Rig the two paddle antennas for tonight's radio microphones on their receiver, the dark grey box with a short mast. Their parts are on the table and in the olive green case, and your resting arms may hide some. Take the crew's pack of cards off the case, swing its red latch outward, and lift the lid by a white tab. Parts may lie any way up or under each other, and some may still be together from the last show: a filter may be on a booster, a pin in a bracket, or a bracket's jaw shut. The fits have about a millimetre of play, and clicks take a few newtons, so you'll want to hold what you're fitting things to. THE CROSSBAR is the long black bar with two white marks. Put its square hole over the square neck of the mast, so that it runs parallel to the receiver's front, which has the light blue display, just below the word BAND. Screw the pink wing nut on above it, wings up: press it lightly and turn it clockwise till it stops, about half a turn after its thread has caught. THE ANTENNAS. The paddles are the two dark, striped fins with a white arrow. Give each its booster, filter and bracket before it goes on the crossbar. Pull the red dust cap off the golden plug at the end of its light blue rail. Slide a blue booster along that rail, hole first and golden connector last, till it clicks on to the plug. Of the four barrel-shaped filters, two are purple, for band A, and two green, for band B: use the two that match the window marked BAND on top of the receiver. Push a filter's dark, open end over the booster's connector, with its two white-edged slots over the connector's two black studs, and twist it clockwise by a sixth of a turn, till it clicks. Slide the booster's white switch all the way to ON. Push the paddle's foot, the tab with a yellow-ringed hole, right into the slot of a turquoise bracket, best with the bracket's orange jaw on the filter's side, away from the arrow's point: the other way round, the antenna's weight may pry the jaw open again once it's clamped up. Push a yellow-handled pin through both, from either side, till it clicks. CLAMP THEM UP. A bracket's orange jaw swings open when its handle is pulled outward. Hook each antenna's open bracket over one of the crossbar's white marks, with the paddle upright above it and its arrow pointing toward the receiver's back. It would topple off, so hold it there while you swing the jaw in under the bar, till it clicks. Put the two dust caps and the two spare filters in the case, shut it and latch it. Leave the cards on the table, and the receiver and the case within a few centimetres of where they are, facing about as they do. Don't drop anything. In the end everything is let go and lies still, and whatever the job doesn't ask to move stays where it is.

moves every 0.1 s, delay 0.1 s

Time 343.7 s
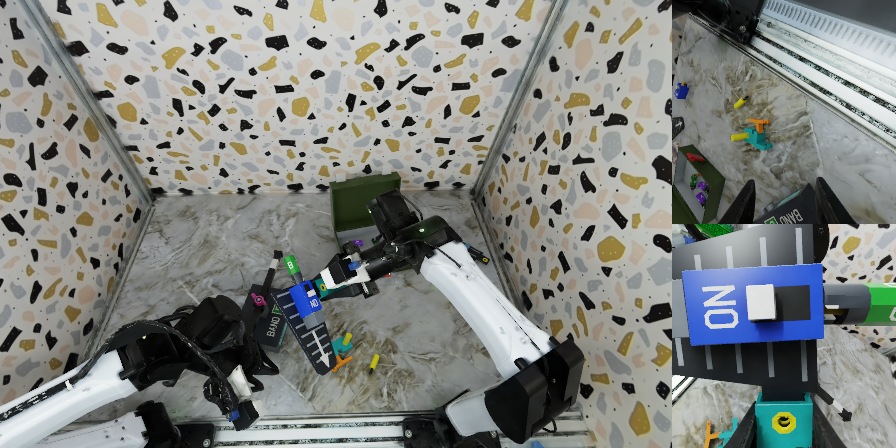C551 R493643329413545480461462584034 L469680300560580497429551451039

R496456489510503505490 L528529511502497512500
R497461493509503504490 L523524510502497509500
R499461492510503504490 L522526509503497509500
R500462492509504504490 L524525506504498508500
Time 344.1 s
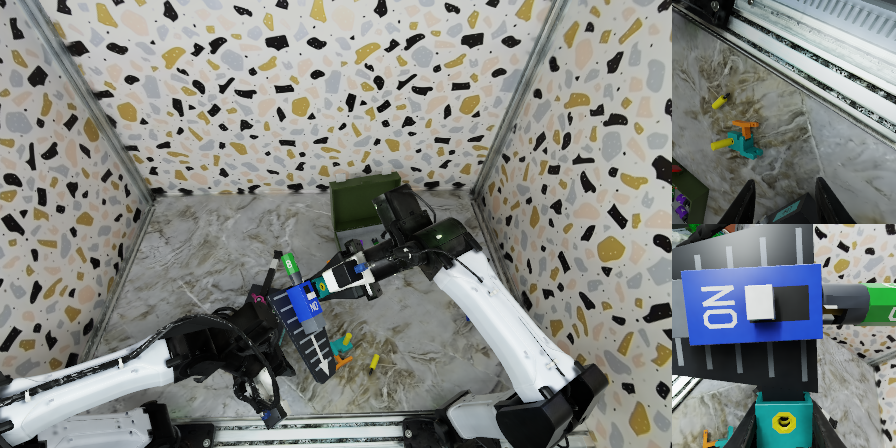C551 R493632324411542482462456581034 L476689302549587497423542451039

R500459489510504504490 L529532504504498510500
R500465492510504504490 L522527504503498509500
R502463491510505504490 L523526504504497509500
R504463490509505505490 L525526505506497510500
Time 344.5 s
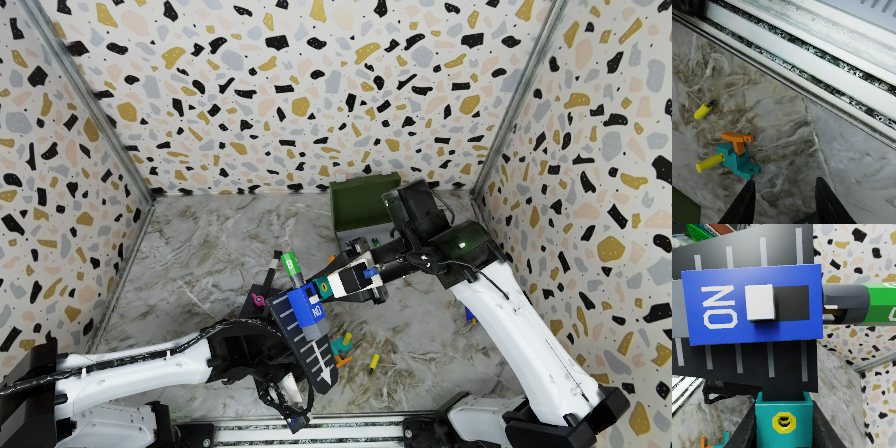C551 R495622318410539484464450579034 L483698303540592499419535453039

R504459488510505505490 L529533503506498512500
R503466491509505505490 L520529502505498510500
R500476499508505504490 L521526505507497512500
R498488507506505502490 L524524508509497514500
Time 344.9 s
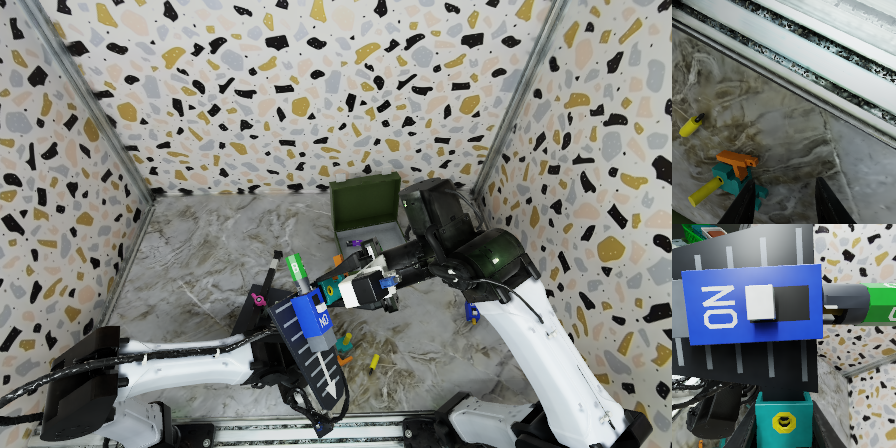C551 R497613311408536487467445577034 L492706303531595504415529455039

R495493513505505501490 L527526507509497516500
R494493514505505501490 L523524512511496520500
R494493514505504501490 L518519516513495524500
R494493513505504501490 L509512514511496520500
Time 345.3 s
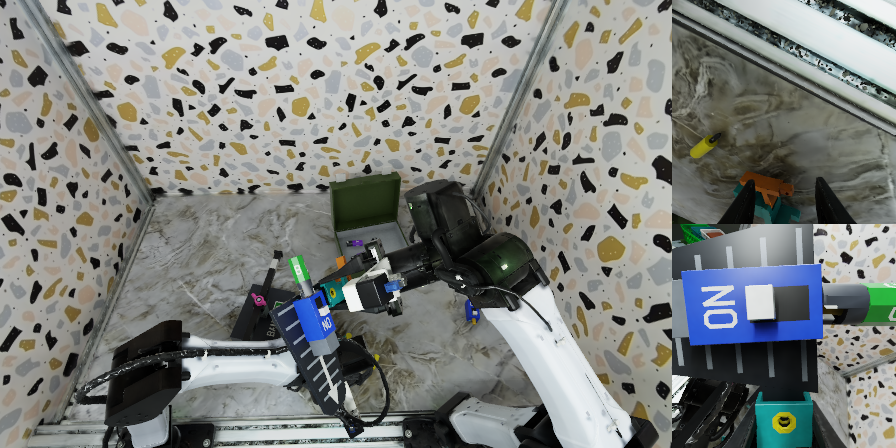C551 R498612310408536488468445577034 L506711307521597513413524457039

R494492512506503501490 L501502517511495522500
R496492509505503502490 L492493521511495525500
R497493506504502502490 L492492521511495524500
R499495503503501502490 L486490520510496524500
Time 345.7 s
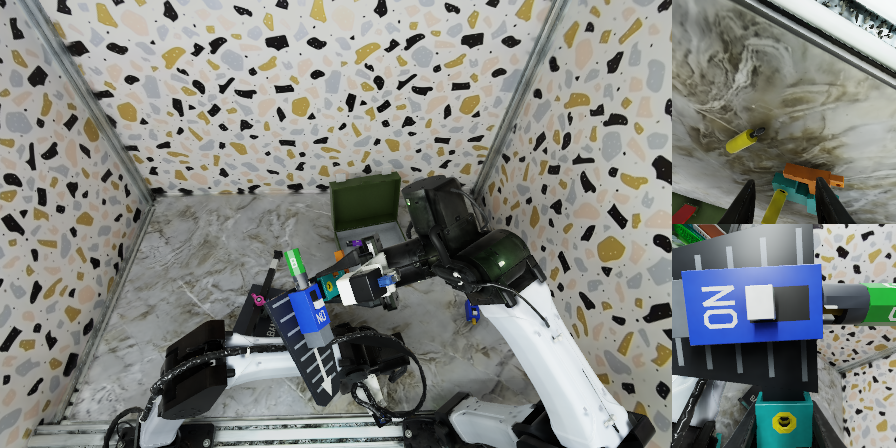C551 R496611313407537491470443577034 L516708314510597524412520457039

R499497501 L476492516509497526500
L475492515508497526500
L475494512508498524500
L474500507506498521500
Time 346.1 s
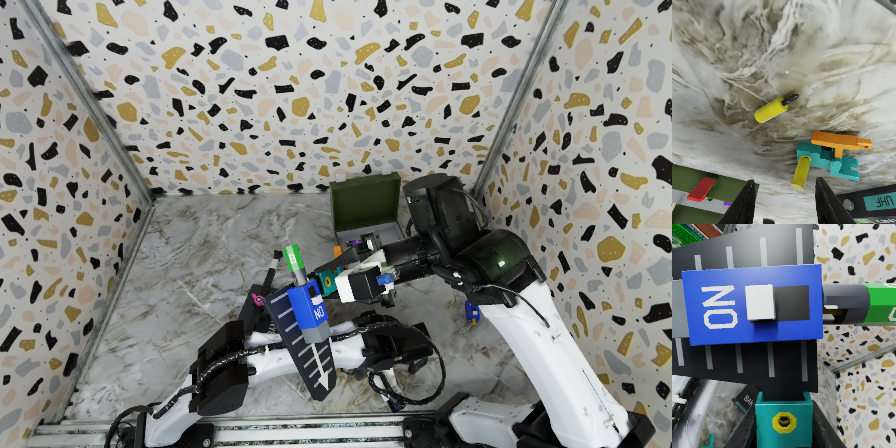C551 R496610314407536493472441575034 L519702320498594533411514456039

L472502506505499520500
L474503506504499519500
L477503507504499517500
L478504508504499516500
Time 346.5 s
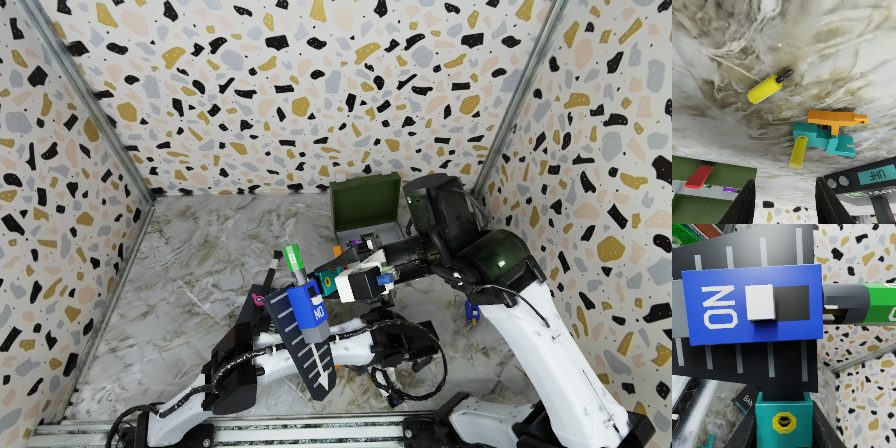C551 R496610314407536493472441575034 L518699323490592537411508456039

L477504508504499516500
L478504509504499516500
L479504509504499516500
L480505506503499514500
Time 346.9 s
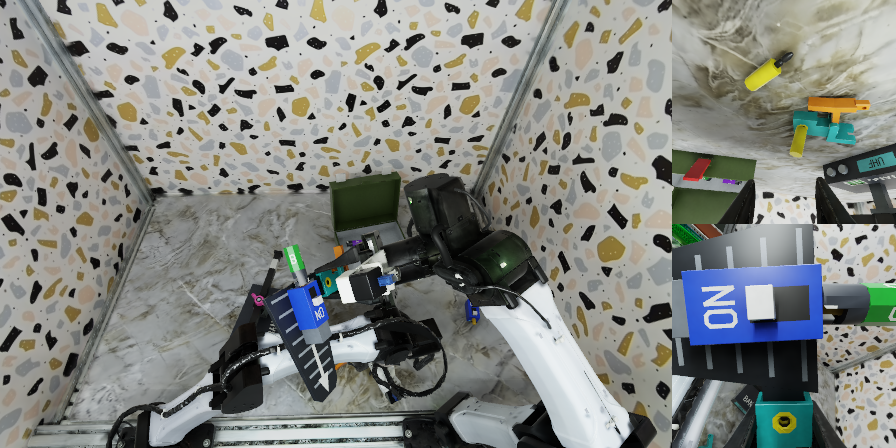C551 R496610314407535493472440575034 L517698325485591540411505456039

L480506503502499513500
L480507501502500512500
L482507501501500511500
L483508501501499511500
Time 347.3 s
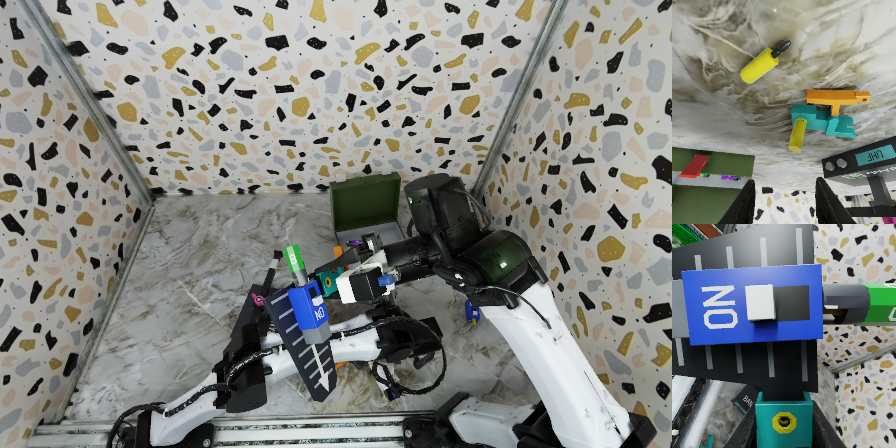C551 R496610314407535493472440575034 L516698326483590541411503455039

L483508500501499511500
L485508500501500510500
L490505500501500507500
L494501500500500504500
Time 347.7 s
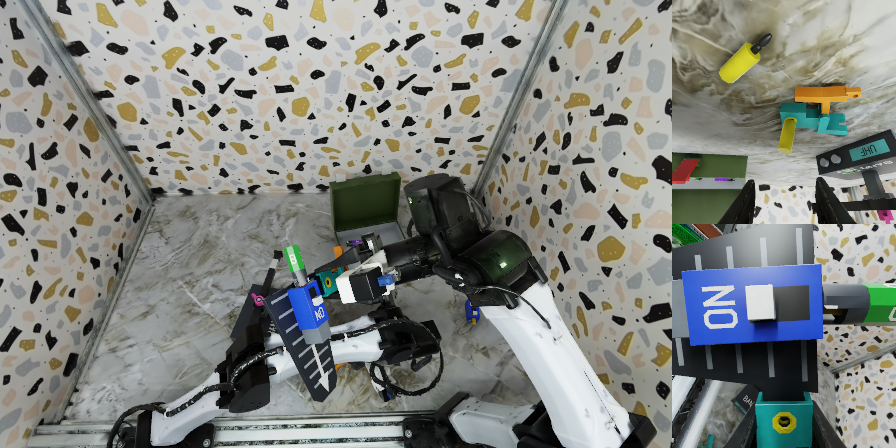C551 R496610314407535493472440575034 L513699326477588542411497455039

L496501499
L498501499
hold
hold
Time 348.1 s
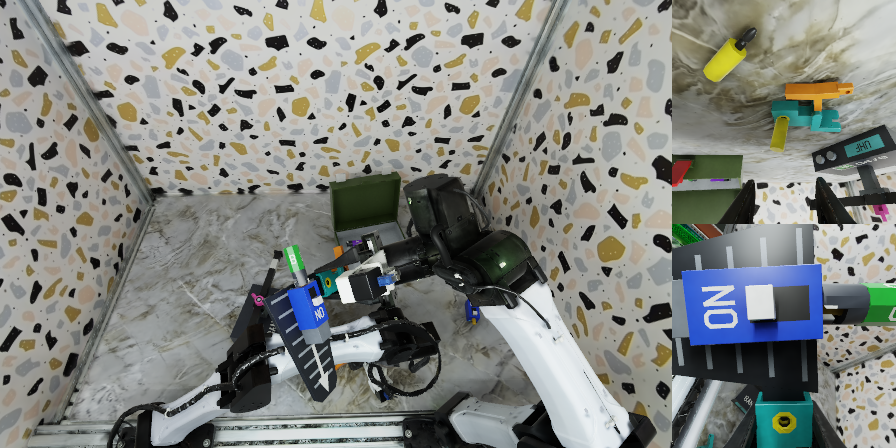C551 R496610314407536493472441575034 L512699326474587542411495455039

hold
L504504504500503499500
L507508508500506499500
L507511511500509498500
L505511513500511498500
L503511513501510497500
L505503513502508493500
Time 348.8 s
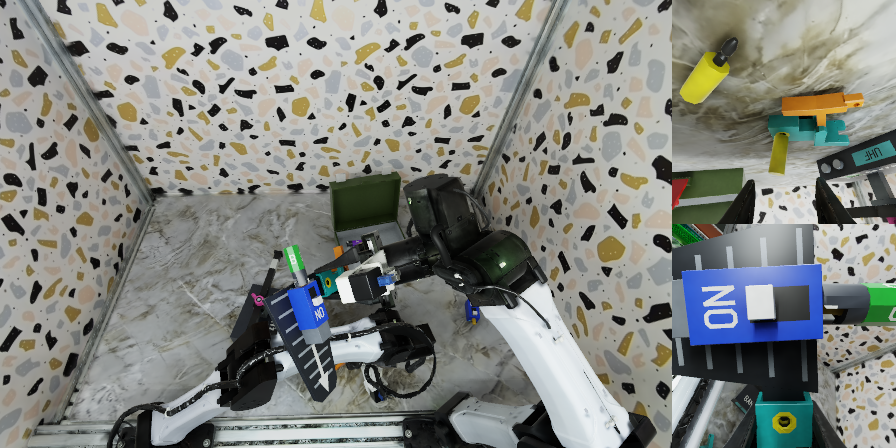C551 R496610314407536493472441575034 L510707328472586541409489460039

L509493512502506491500
L511490511502505490500
L511491510502504491500
L507493508502503493500
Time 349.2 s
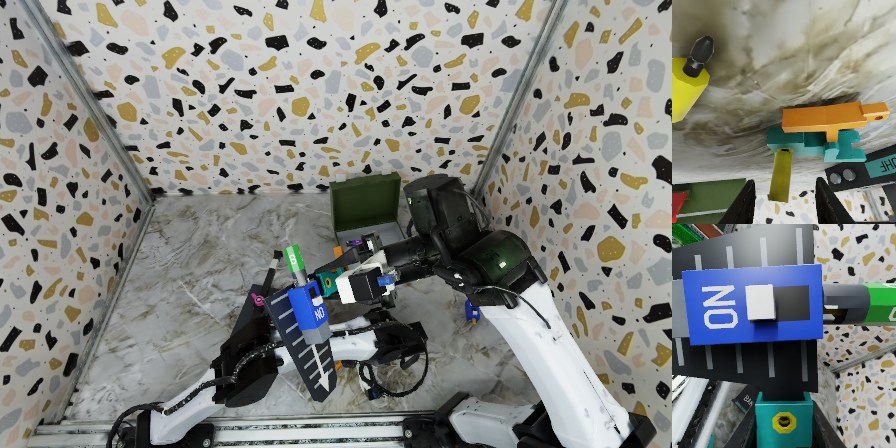C551 R496610314407536493472441575034 L509711331475587542407490464039

L506493507502503494500
L504492507502503494500
L503491507502503494500
L503490507502502494500
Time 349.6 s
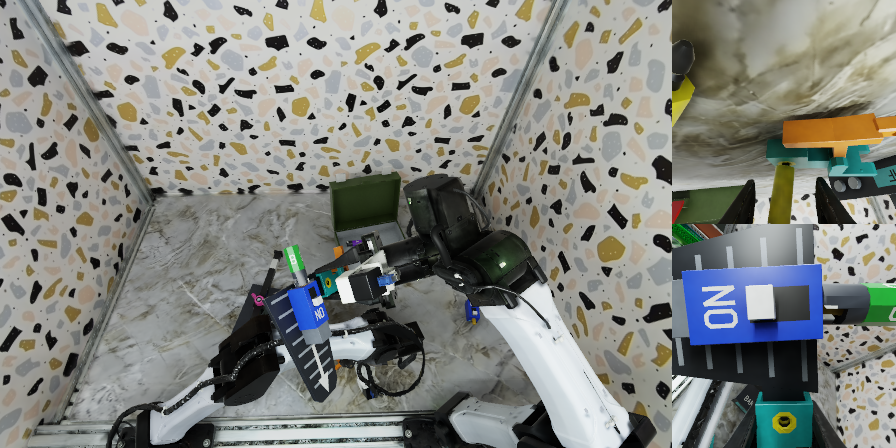C551 R496610314407536493471441575034 L508714332475587542407490465039

L505487506502502493500
L507485505502502494500
L507484504502502494500
L507483504502502494500
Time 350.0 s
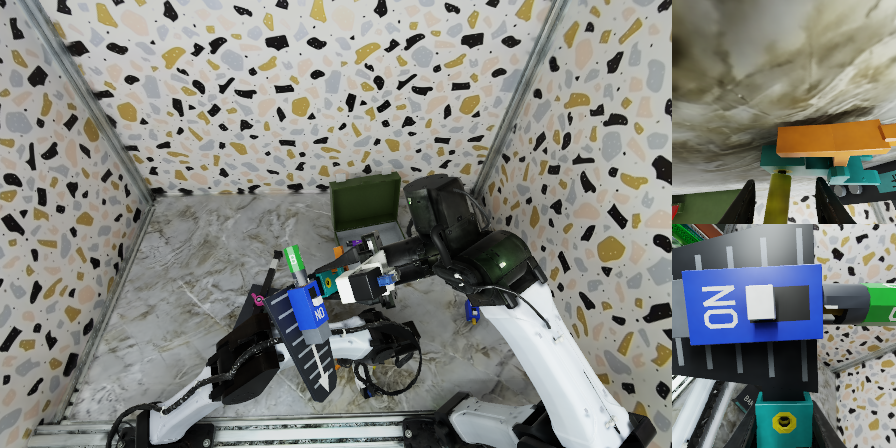C551 R496610314407536493471441575034 L508715332475587543407491465039

L507483503502502494491
L507483503502502494491
L506486503502502495482
L504492502501501497482
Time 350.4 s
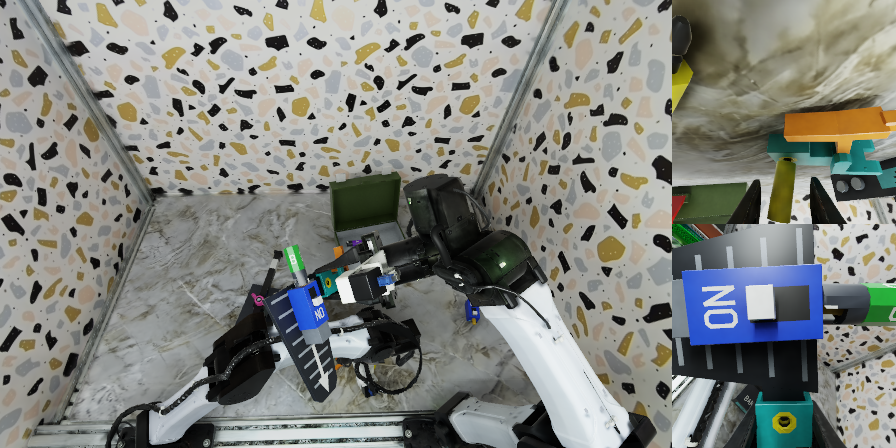C551 R496610314407536493471441575034 L509712333479587544406495465028

L501499501500501499484
L499503500499500501488
L499503500499500501489
L499503500499500501494
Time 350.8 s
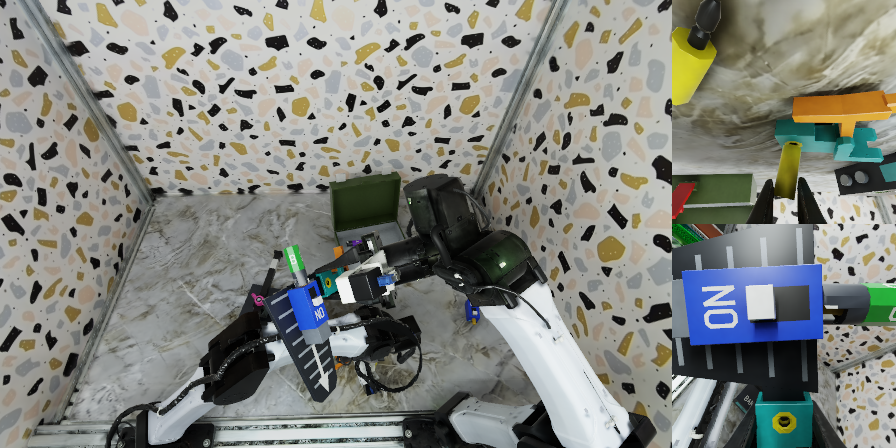C551 R496610314407536493471441575034 L510710333481587545406497467014

L499503500499500501494
L499503499500500501494
L499503499
L500503499
L500503499
L499503499
L500503499
L499503499
L499503499
L500503499
L500503499
L500502499
L500502499
L499502499
L499498500
L499494500
L499489500
L499485500
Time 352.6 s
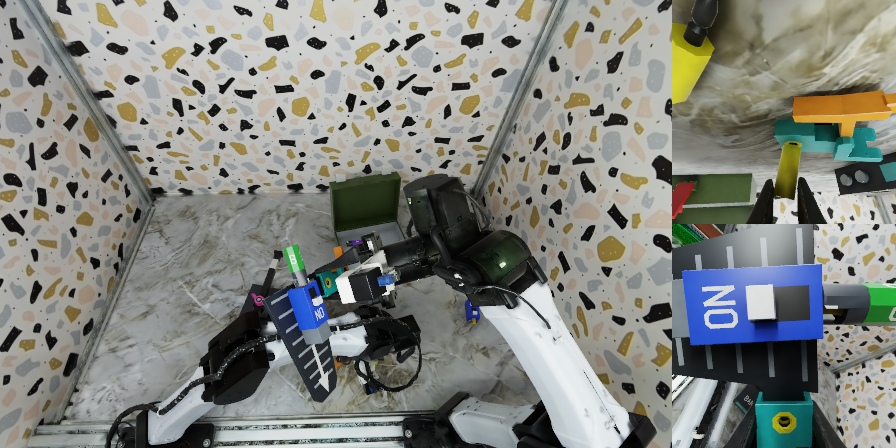C551 R496610314407536493471441575034 L509710334481587545406497467014

L501475500
L502466500
L502471500
L499480500
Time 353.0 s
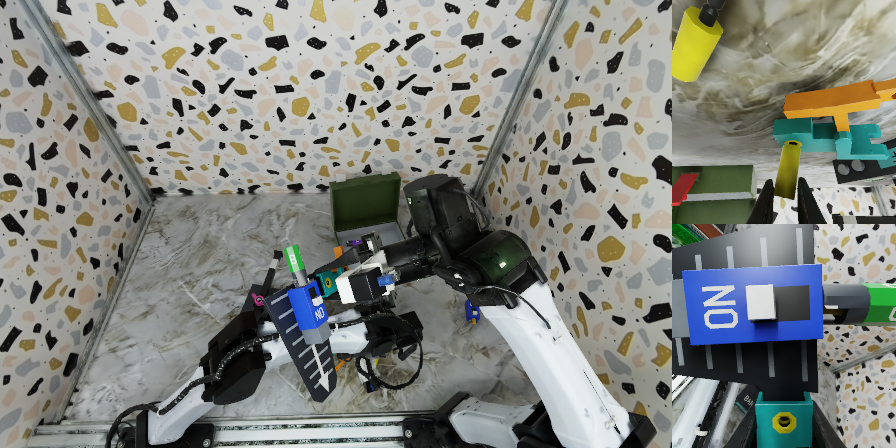C551 R496610314407536493471441575034 L510705334481587545406497467014

L497488499
L498490500
L500490500
L501490500
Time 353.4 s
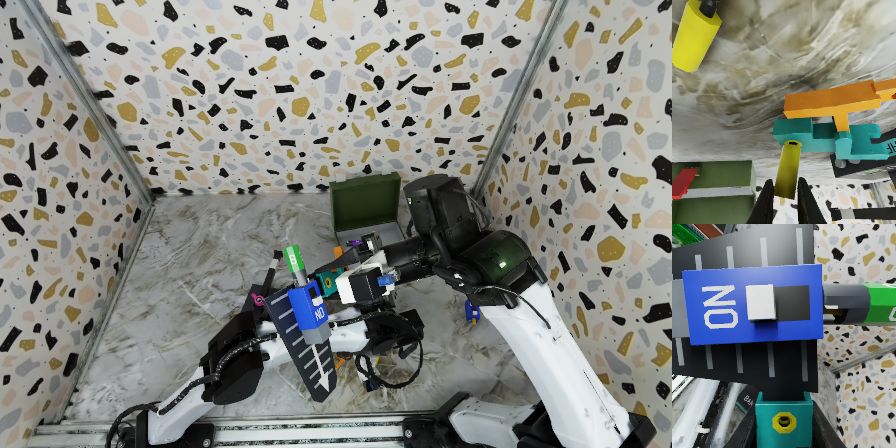C551 R496610314407536493471441575034 L509704334480587544406495467014

L502490500
L502491501
L501494501
L500496500
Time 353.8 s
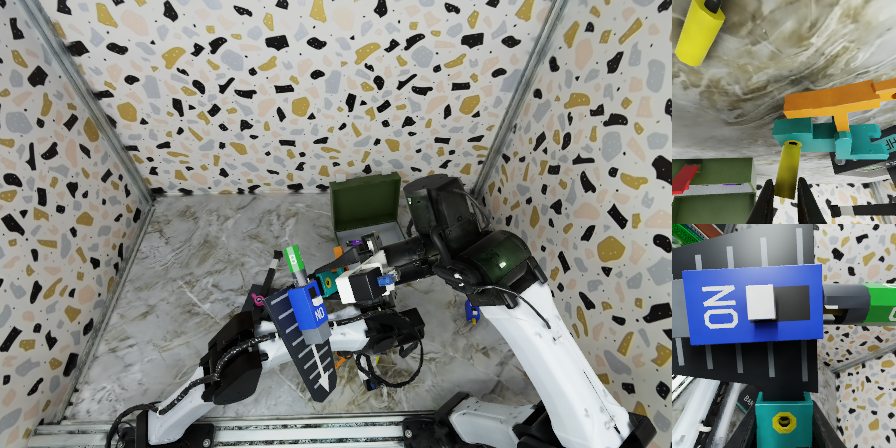C551 R496610314407536493471441575034 L509703334480587544406495467014

L501496500
L501496500
L501496500
L501497500
L501497500
L501497500
L501497501
L500497501
L501497500
L501498500
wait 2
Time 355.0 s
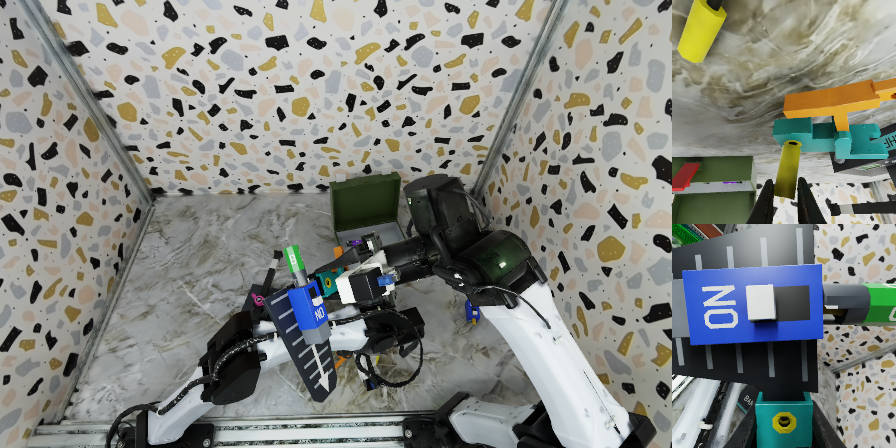C551 R496610314407536493471441575034 L509702334480587545406496467014

hold
L500507500
L500513500
L500516500
L499519500
L500518500
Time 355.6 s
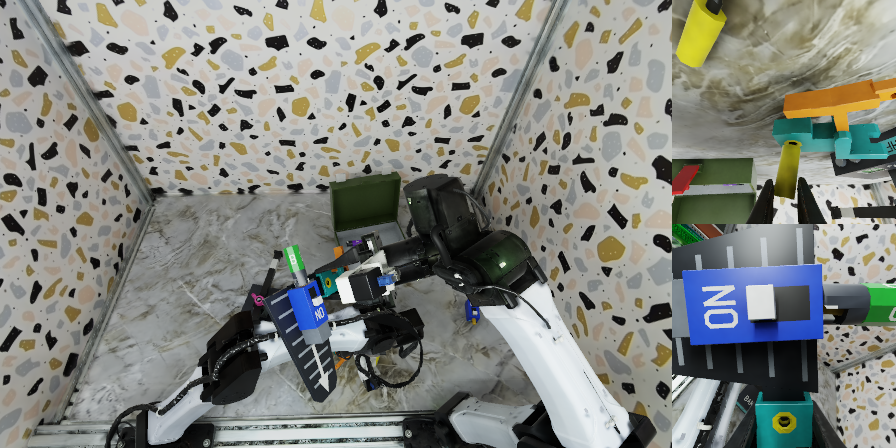C551 R496610314407536493471441575034 L510703334481587545406496467014

L500518500
L499518500
L498519500
L498519500
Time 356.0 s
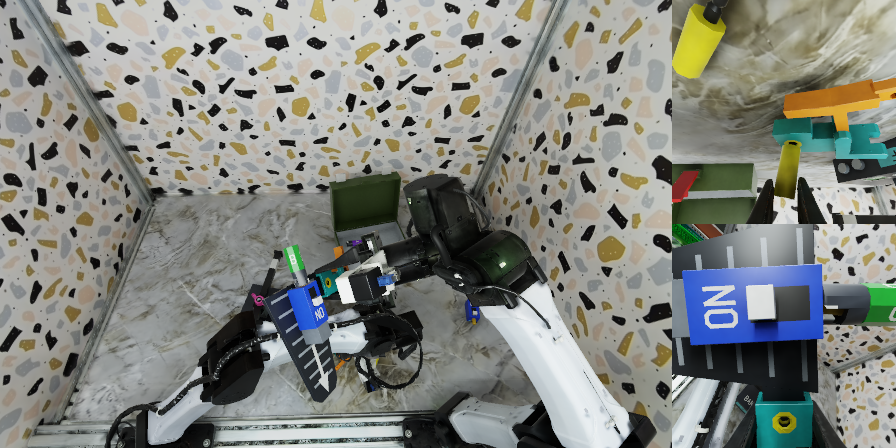C551 R496610314407536493471441575034 L510706334481587545406497467014

L499517500
L499515500
L498514499
L497513499499500502523
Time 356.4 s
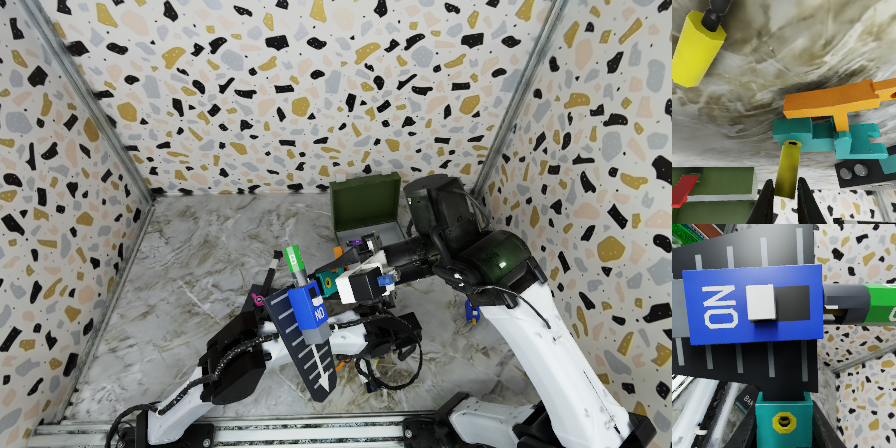C551 R496610313407536493471441575034 L510708334482587545406498467014

L497513499499500502523
L496512499499500502516
L497512499
L497511499
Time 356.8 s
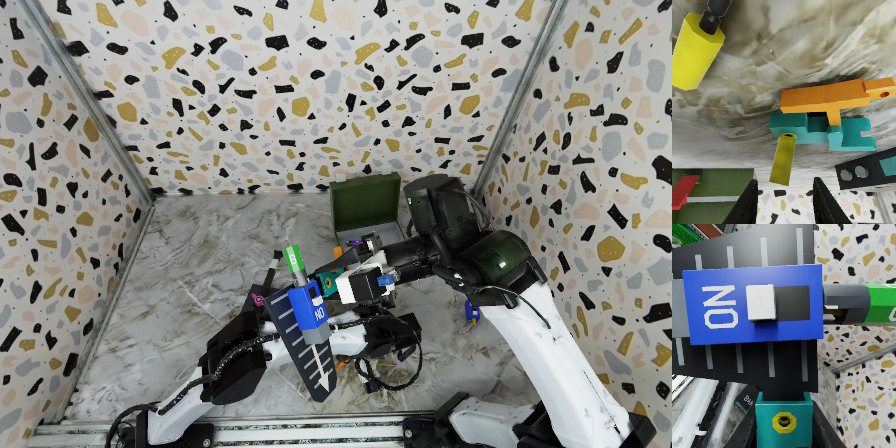C551 R496610313407536493471441575034 L510709334482587545406498467036

L499507500
L499507499
L499505499
L499505499
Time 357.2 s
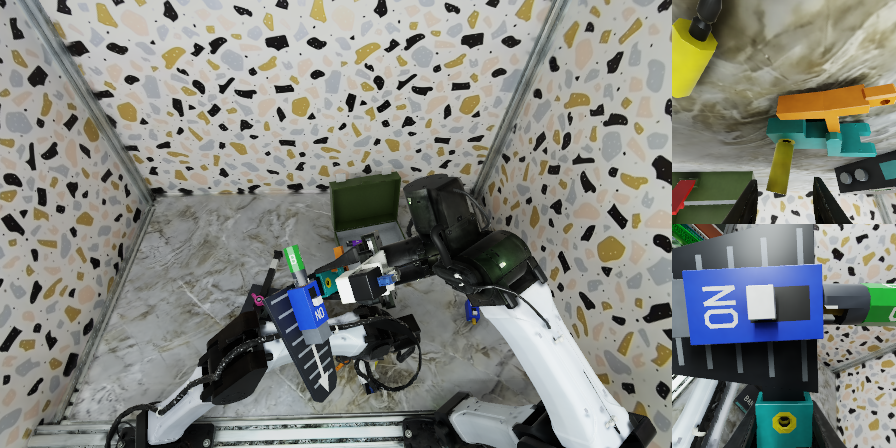C551 R496610313407536493471441575034 L510710334482587545406498467036

L499505499
L499504499
L499504499
L499504500
L499504500
L499504500
L500502499
hold
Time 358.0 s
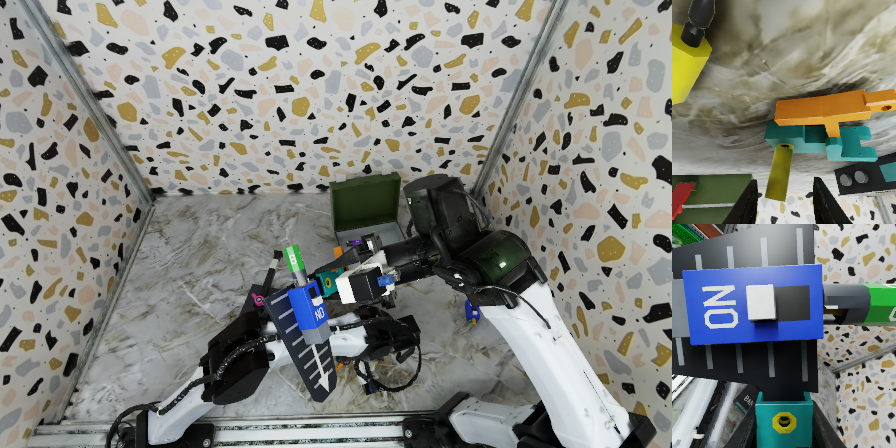C551 R496610313407536493471441575034 L509711334481587545406497467036

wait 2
L502490495
L504480490
L505474487499494497500
L507471484500489493500
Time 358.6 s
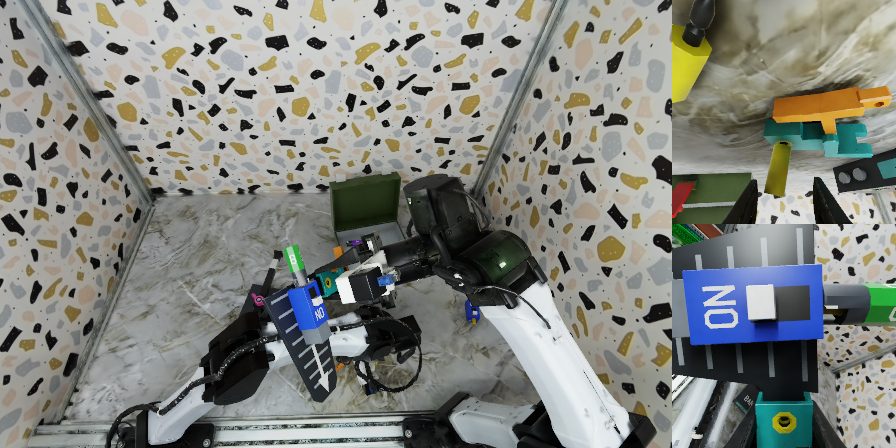C551 R496610313407536493471441575034 L510709333481587545406497466036

L503481485499483491500
L498490488498478490500
L497495491498475489500
L500496492498474487500
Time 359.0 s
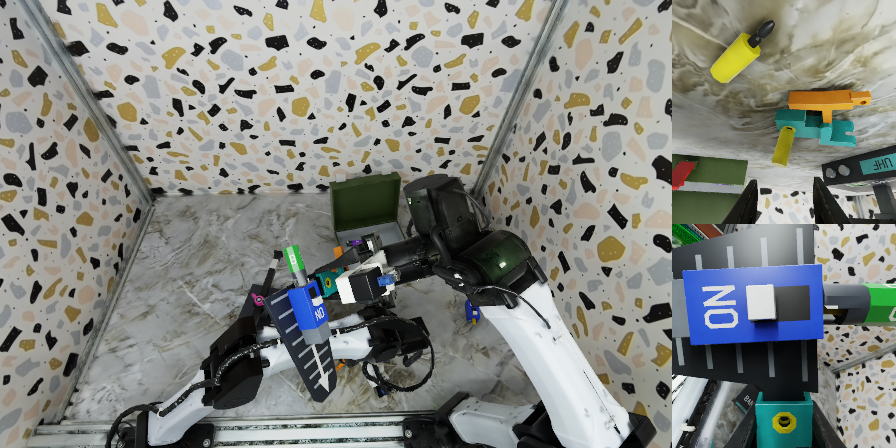C551 R496610313407536493471441575034 L512704329482589543412504454036

L502497493498474486500
L502498494498473486500
L503498495498473485500
L502498496498472485500
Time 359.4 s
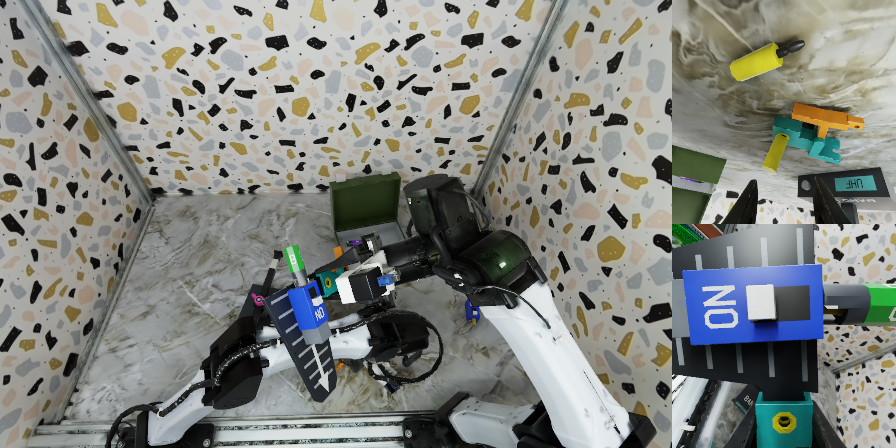C551 R496610313407536493471441575034 L512704327483591538426513434036

L502498497498472486500
L503498498498471486500
L503498498498471486500
L504498498498471486500
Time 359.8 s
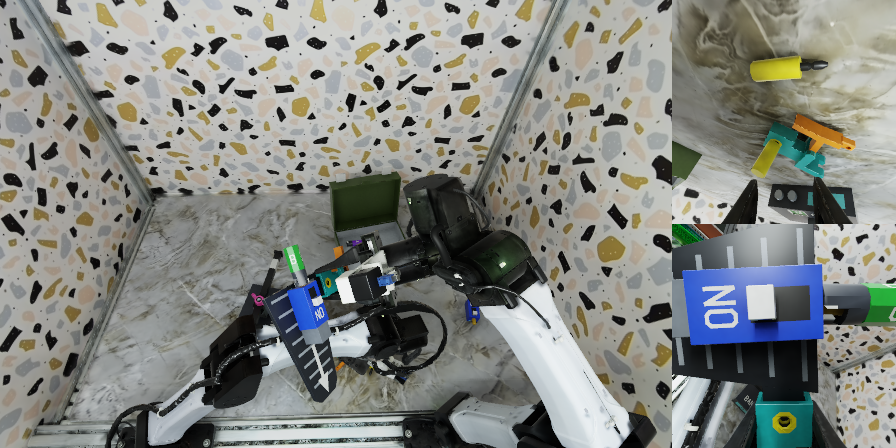C551 R496610313407536493471441575034 L512705326484593533446519418036

L505498498498471486500
L506498499498471486500
L507497499497471486500
L507497499497471486500
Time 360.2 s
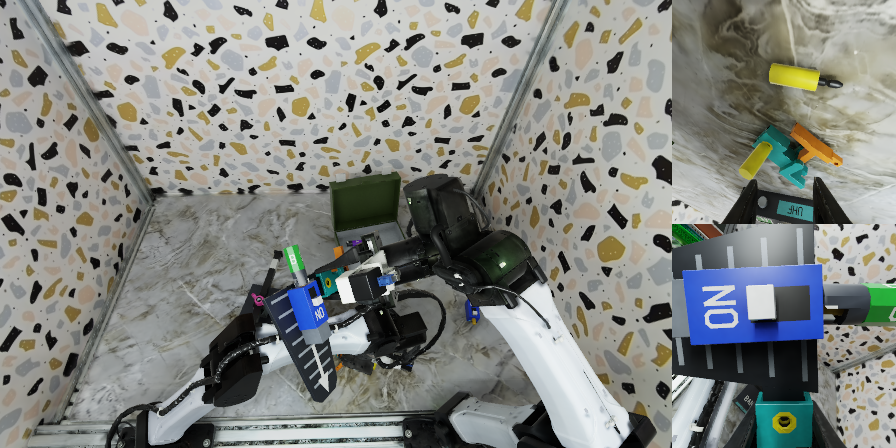C551 R496610313407536493471441575034 L512706324485595527471522407036

L508497499496471486500
L510497499496470486500
L510497499496470486500
L511496499496470487500
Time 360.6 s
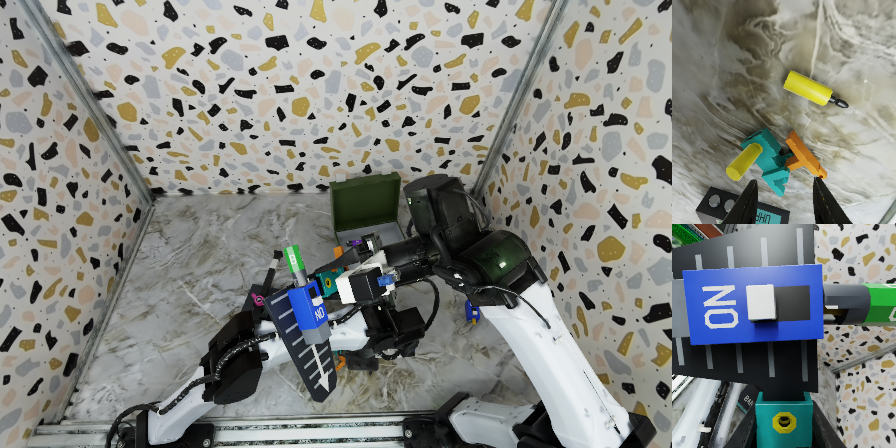C551 R496610313407536493471441575034 L513707323488597521498521402036

L512496500495471487500
L513495500495471487500
L514495500494471487500
L515495500494471488500
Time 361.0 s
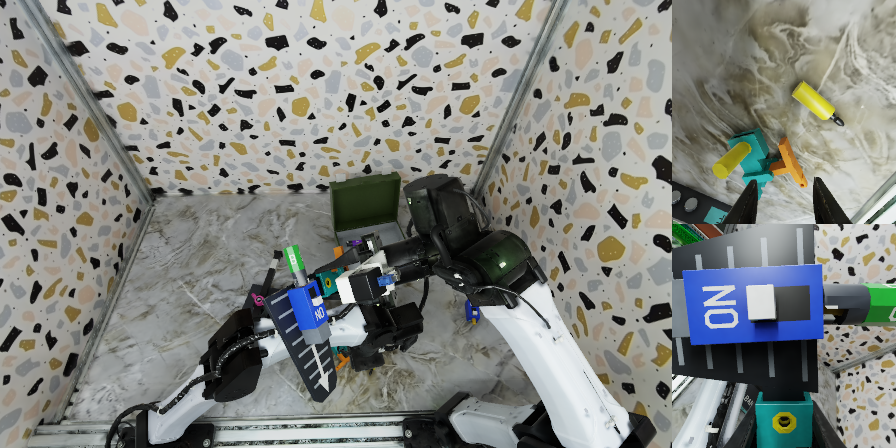C551 R496610313407536493471441575034 L514707322491599514526516405036

L516495500494471488500
L516495500493471489500
L514494500493471490500
L515493500492471490500
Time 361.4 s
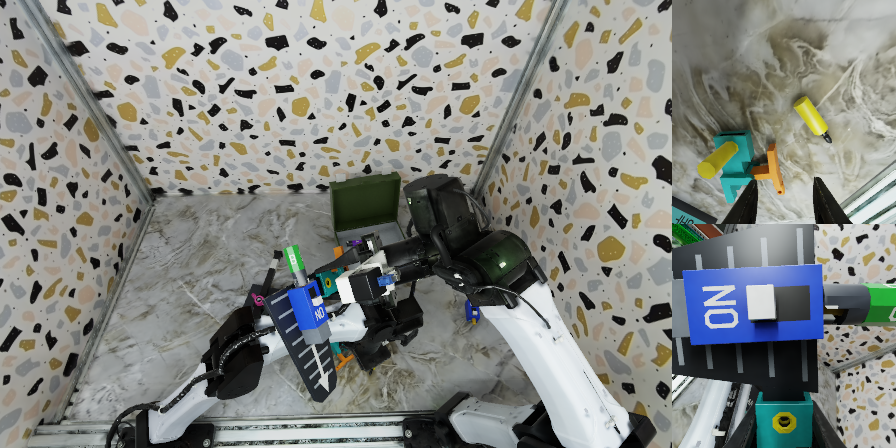C551 R496610313407536493471441575034 L517708322496600508551509414036

L513493500492470491500
L513493499492470491500
L513493499491471492500
L514493499491471492500
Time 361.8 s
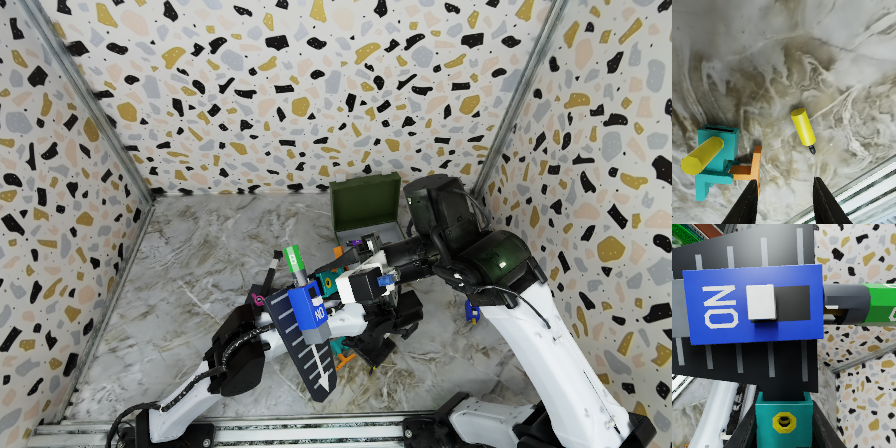C551 R496610313407536493471441575034 L519707321501600501572500431036

L514495500492475493500
L511498500493478494500
L511500501494482494500
L510498502496487495500
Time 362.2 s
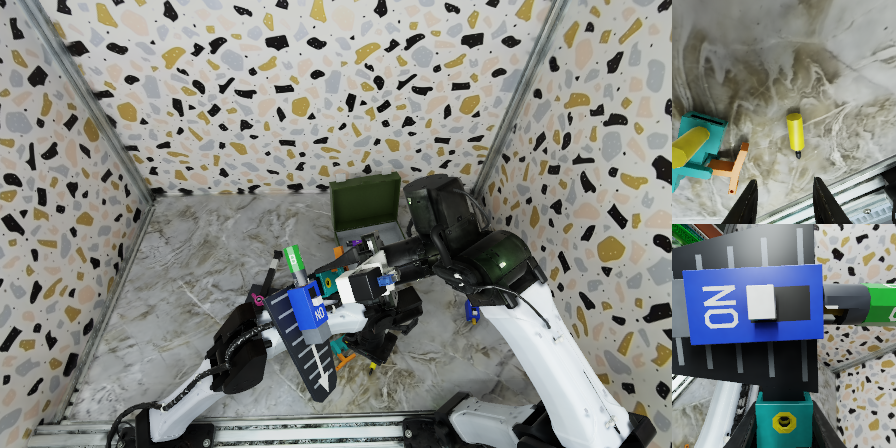C551 R496610313407536493471441575034 L521708321505600495586494449036

L507498502497492496500
L505499502498495497500
L505498502499497497500
L504498503499498497500
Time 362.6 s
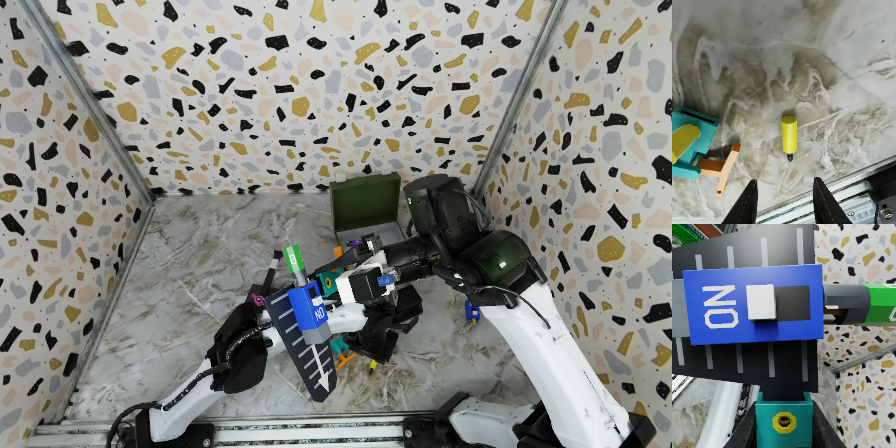C551 R496610313407536493471441575034 L522708320507600494589491456036

L504498503499498497500
L503498502
L502498501
hold
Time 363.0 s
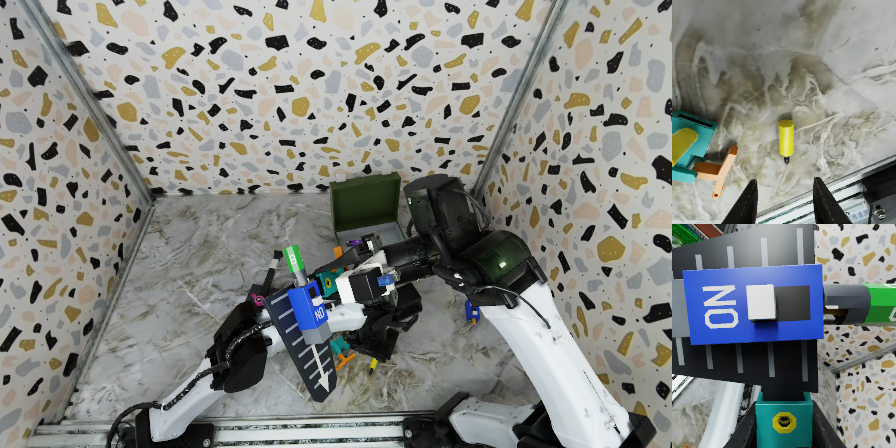C551 R496610313407536493471441575034 L523708321509599493590489457036

hold
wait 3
L499498500
L499498500
L500498500
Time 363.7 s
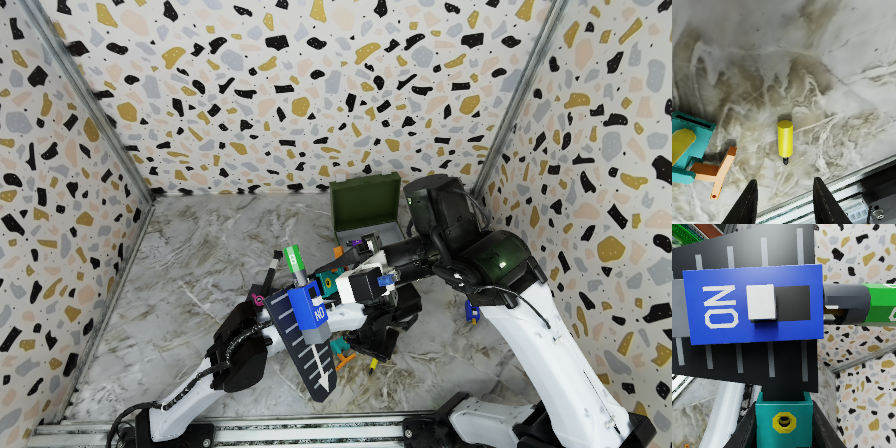C551 R496610313407536493471441575034 L523708321509599493590489458036

L501497500
L501496501
L501497501
L505505499504500505500
L509513497508501510500
L508514497507500509500
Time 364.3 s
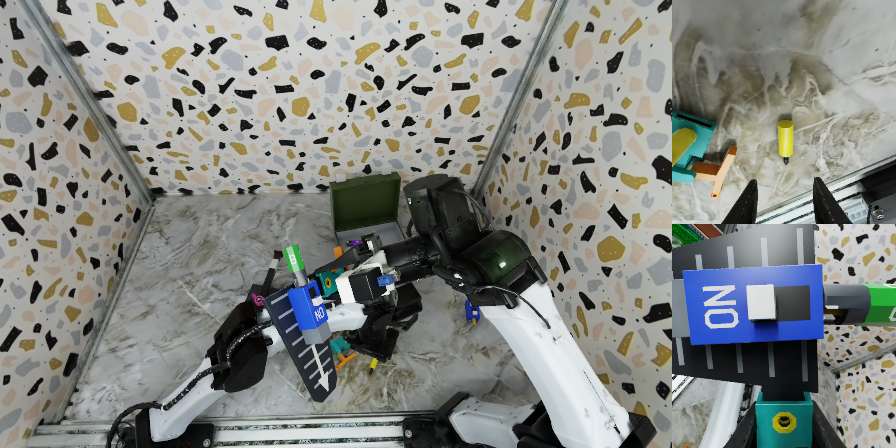C551 R496610313407536493471441575034 L524708322509599494590489458036

L499526493505500511500
L491528493503500511500
L492524498503499508500
L492526500502499507500
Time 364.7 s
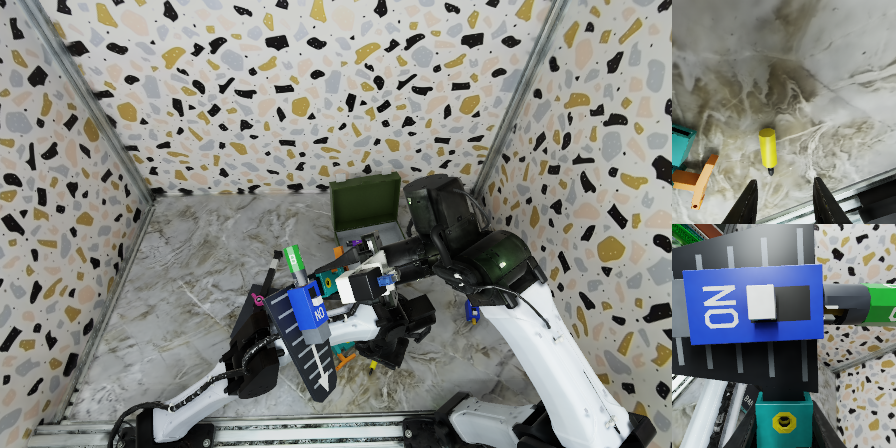C551 R496610313407536493471441575034 L528711319505600498590495456036

L494526500501499506500
L497524501501500504500
L496523501502500504500
L495523500502500504500
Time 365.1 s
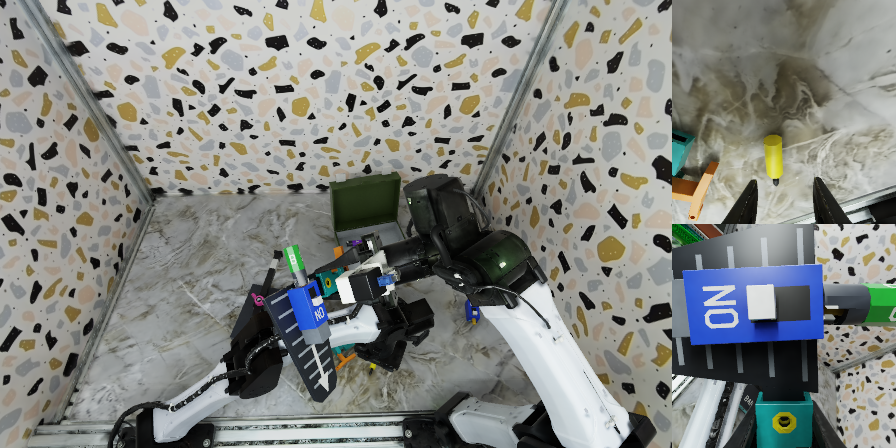C551 R496610313407536493471441575034 L526715319502600499590497457036

L494522499502500503500
L495518500
L497512500
L501503502
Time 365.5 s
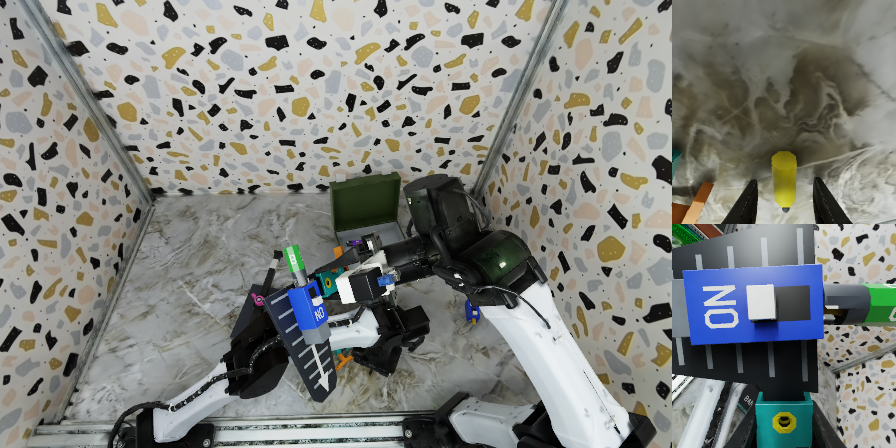C551 R496610313407536493471441575034 L524721318499600498590500457036

L503499502
L502499502
L502499501502500500494
L502499501502500500494
L501499502502500500488
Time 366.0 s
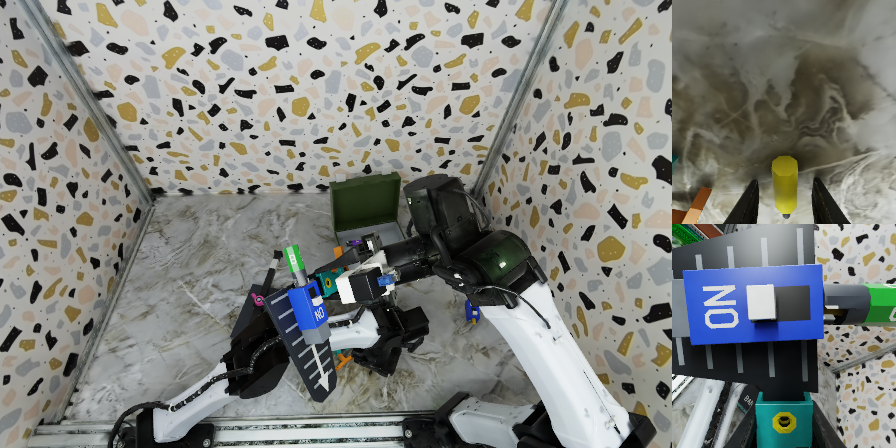C551 R496610313407536493471441575034 L524722319499600498590500457033

L500499501502500500488
L499499501501500501488
L499499500500500501489
L499499499500500501490
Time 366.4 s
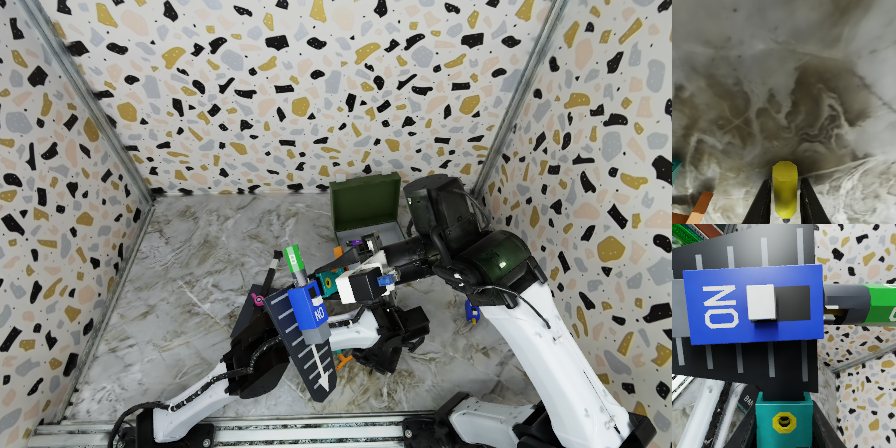C551 R496610313407536493471441575034 L524722320500600500590500457016

L499499499500500501492
L499499499500500501495
L499499499499500501495
L500499499499500500504
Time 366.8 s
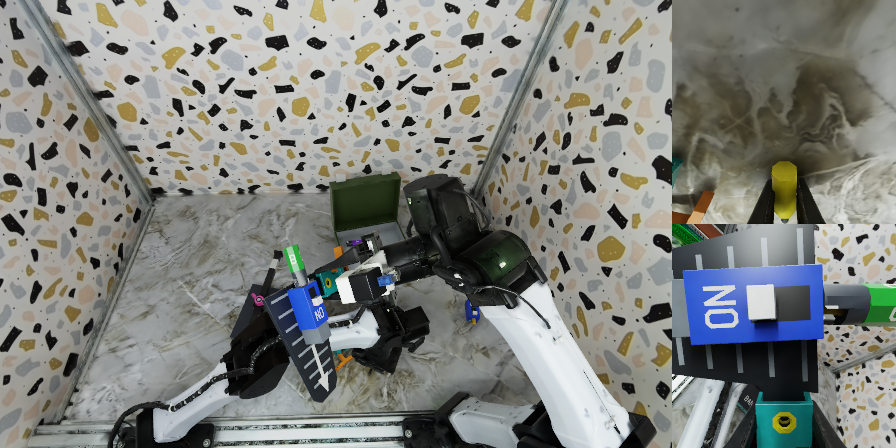C551 R496610313407536493471441575034 L524722320499600500591501458013

hold
hold
hold
hold
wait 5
